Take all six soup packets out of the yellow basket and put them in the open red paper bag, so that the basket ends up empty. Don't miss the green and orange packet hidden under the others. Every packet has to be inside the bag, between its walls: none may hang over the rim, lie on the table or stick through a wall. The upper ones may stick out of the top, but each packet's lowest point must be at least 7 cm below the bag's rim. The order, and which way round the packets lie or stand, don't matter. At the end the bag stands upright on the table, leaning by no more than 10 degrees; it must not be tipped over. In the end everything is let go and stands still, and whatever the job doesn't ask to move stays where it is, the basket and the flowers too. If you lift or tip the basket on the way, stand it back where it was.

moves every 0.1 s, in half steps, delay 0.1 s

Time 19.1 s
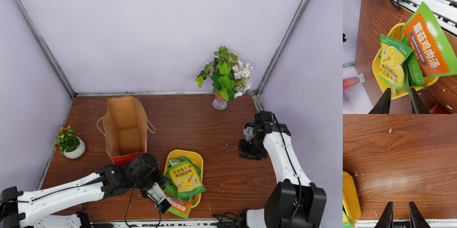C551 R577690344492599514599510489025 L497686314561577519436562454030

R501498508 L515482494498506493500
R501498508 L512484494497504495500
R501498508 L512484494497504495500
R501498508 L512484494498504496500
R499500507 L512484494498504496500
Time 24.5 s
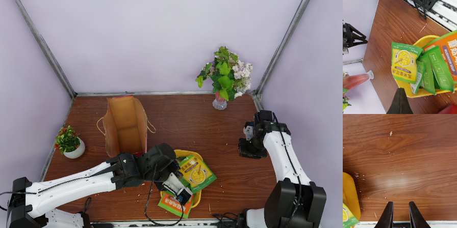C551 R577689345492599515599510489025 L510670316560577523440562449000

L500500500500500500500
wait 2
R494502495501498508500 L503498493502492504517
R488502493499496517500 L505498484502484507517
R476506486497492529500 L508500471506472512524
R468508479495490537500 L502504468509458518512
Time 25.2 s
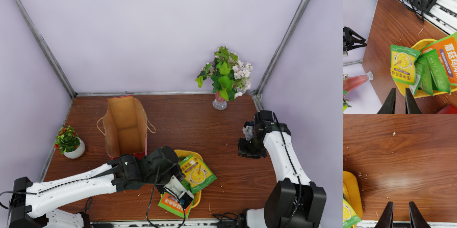C551 R575689346486598516598516491025 L512669312558578524439561449021

R459510474495488545500 L495512468512448520519
R454514468491486549500 L487516472515442520513
R449516464488486552500 L479524475520438516519
R446516459487486554500 L472526477524436514513
R444514458489486555500 L468532479531436510510
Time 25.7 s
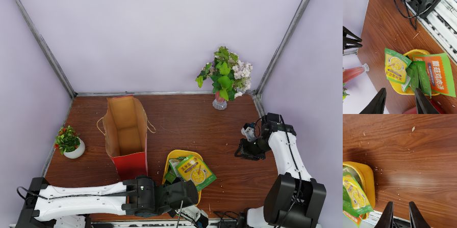C551 R570690344461591513591540496025 L516672299543581541445559441051

R444510458492486555500 L465532480536438503500
R443508459493488556500 L461538484541442497500
R443504459492488558500 L459540487545446492500
R443502459493490556500 L455552492548450488500
R446498462493490553500 L450564498550456486500
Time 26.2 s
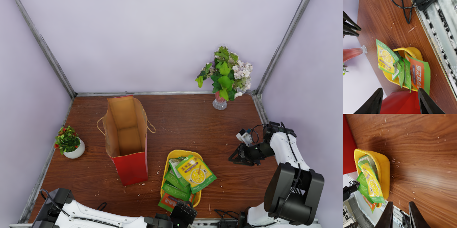C551 R562692340435576507576565500025 L513681288528571564460570440054

R454496465493492543500 L454552509543466488500
R457494468494494542500 L462538515538474485500
R460494467493496541500 L469524516535478482500
R462494467491498539500 L472524513533484485500
R470492470491498534500 L477522512529488490500
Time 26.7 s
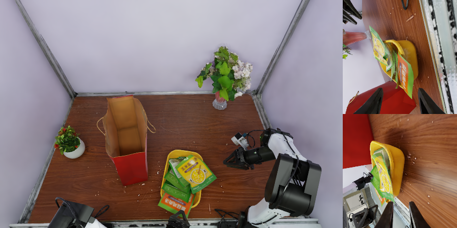C551 R556693337420561502561580503025 L508692285523558578473581448054

R471492472492500529500 L476518517526490493500
R473490473493500528500 L479512516526492493500
R473492473491500527500 L480512515525494494500
R475492474490500525500 L479512514524496496500
R477492474490502522500 L480508515523496498500
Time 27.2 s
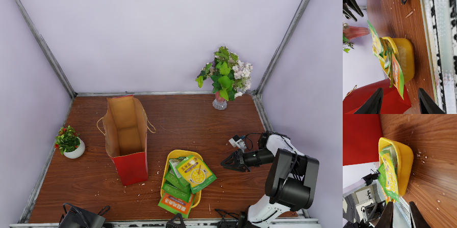C551 R553693335414551501551586505025 L506696285522552582478585452054

R474492471488500524500 L482500516520498498500
R471492472489500527500 L485496516518498499500
R475492474488500524500 L485494516517500501500
R480492476489502520500 L486494517517500501500
R486488479490502515500 L485494516517500504500
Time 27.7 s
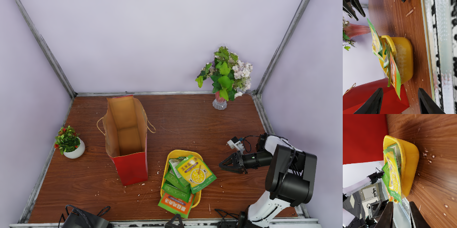C551 R551694334410544501544589504025 L506697285522551583481586453054

R486488479490502512500 L485494516517500504500
R488490477488502511500 L485494516517500504500
R488492480487502510500 L485494516517500504500
R489492478487502510500 L485494516517500504500
R489492478487502510500 L485494516517500504500
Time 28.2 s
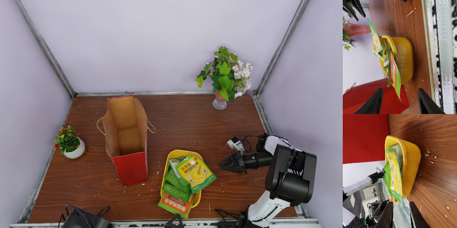C551 R551693334410544501544590505025 L506697285522550584482586453054

R489492478487502510500 L485494516516500505500
R489492478487502510500 L485494516516500505500
R489492478487502510500 L485494516516502505500
R489492481490502510500 L485494516516502505500
R493494489492502507500 L485494516516502505500
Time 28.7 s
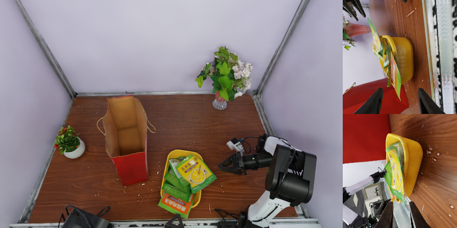C551 R550693332409541500541591502025 L506697285522550584482586453054

R497496495 L485494516518502507500
L485492516516500505500
L487492513515500504500
L488492511513500506500
L490492512513500506500
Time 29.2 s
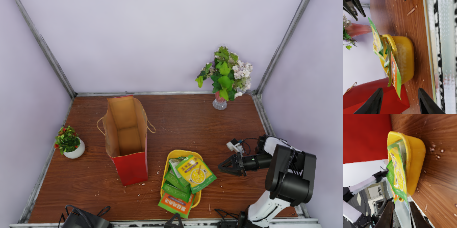C551 R550692332408540499540592500025 L506697285522549584482587454054

L488494511513500506500
L491494511512500504500
L491494511512500504500
L491492511513500503500
L491492511513500503500
L491494511512500504500
L491494511512500504500
L490494510512500504500
R484512497501500506500 L490494510512500504500
R469526493500500510500 L490494510512500504500
R461536497501500511500 L491494511512500504500
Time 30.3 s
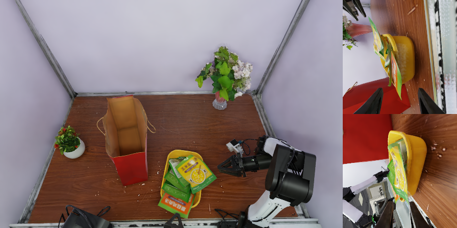C551 R548693330407537498537593498025 L505697285522549585481587455054

R462536508505500509500 L491494511512500504500
R463530517509504505500 L491496508510500503500
R462524518510504503500 L491496508509500502500
R464518520508504499500 L491496508509500502500
R468512523511506499500 L491496508507500503500
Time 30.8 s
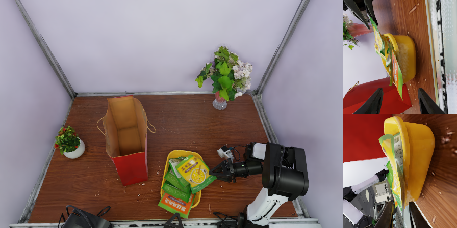C551 R539700328405532495532595495025 L505697286522547585481588456054

R481504526513506497500 L491496508507500503500
R493500525513506497500 L491496508507500503500
R500494526511504499491 L491496508507500503500
R502490520511504499491 L491496508507500503500
R501482518511502499486 L492498507506500502500
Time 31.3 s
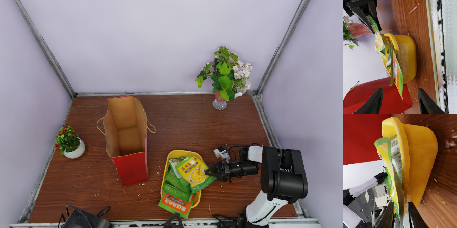C551 R537701329405532497533594495017 L505697286522546586480588458054

R501478518511502499491 L493498505
R501480518511502499488 L497500503
R502482517511502499492
R502484517508502499495
R502486517508500499500
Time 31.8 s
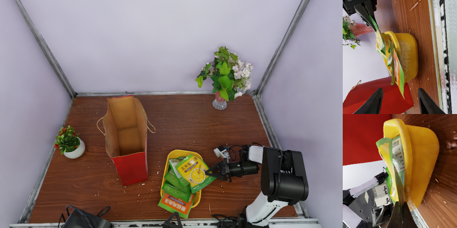C551 R537700329406533498533594496005 L504696286521545587480589459054

R502486517508500499500
R502474517511500499496
R500464516511502499496
R500440516511502499496
R502420517511500499496
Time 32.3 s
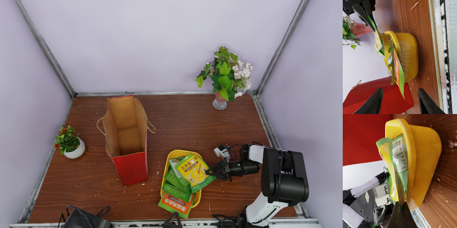C551 R537697329406533498533594496005 L504697286521545587479589459054

R500398516508500499496
R500388510
R500392503
R498398499
R500432497
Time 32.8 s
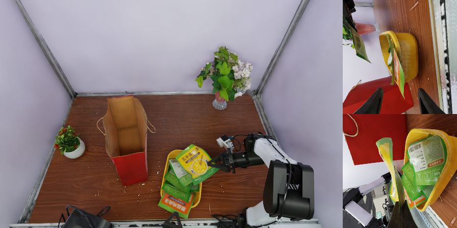C551 R537679332406533499533594499005 L504697286521545587480589459054

R500458497
R498478499
R500482503506500499496
R501484506508500499496
R501484508511502499496
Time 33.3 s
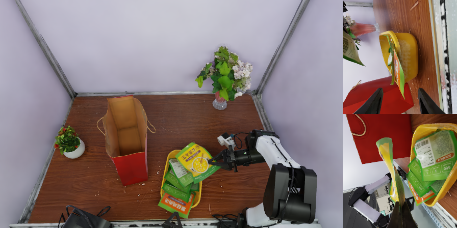C551 R537676330405532498533594495005 L504697286521545587480589459054

R501484508511500499496
R501484508511500499496
R501484508511500499496
R500486510511500499496
R501486511513500497496
R501486508511502499496
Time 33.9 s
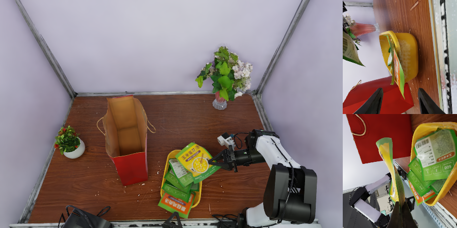C551 R537675330405532498533594495005 L504697286521545587480589459054

R501488508511502499496
R501488508511502499496
R501490508508500499496
R501492508508500499496
R501492508508500499496
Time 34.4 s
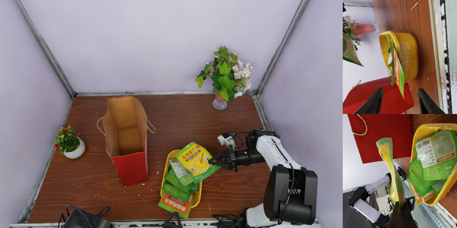C551 R537675330406533498533594496005 L504697286521545587480589459054

R501492508508502499496
R501492508508502499496
R501492508508500499496
R501492508508500499496
R501492508508500499496
R501492508508502499496
R501492508508502499496
R501492508508500499496
R498488522513498493496
R495484537516496487496
R489476561523492475496
R485474576526492467496
R491486562518496471496
R490492566518500468496
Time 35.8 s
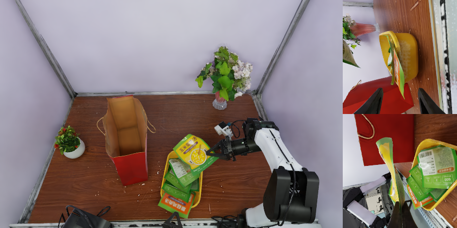C551 R533668339409542498542590512005 L504697286521545587480589459054

R486492571517502463496
R488494562518502468496
R483486569522508466496
R482486573523512465496
R472472583530518460496
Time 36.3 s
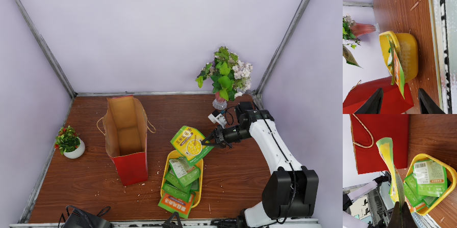C551 R530665347418558500557580519005 L504697286521545587480589459055

R462462585535520459496
R462460579536530462496
R464456576537536463496
R466448570541542469496
R464434566545546472496
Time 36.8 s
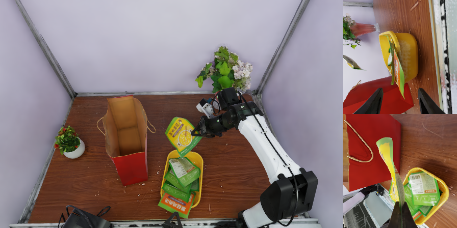C551 R519660354434574514575561526005 L504697286521545587480589459055

R466420558548552479496
R466406552551556485496
R465390544550560492496
R466380539549562496496
R461364533544566502496
